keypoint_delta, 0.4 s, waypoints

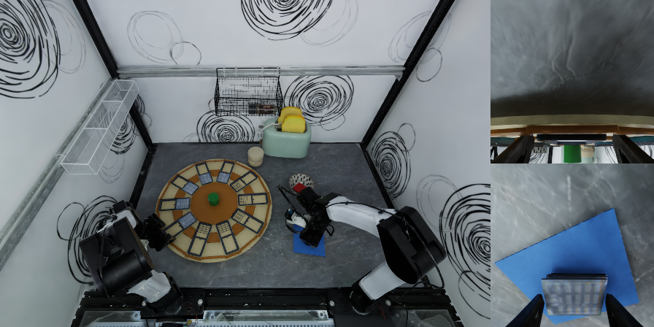R 250 854 342, 0 100 0, 55 0 83, 62. L -306 847 357, 37 87 32, -65 0 76, 74. Camera 885, 0 77 64, 100 0 0

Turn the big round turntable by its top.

R500500500497500496503500504 L481504527514502498501502477
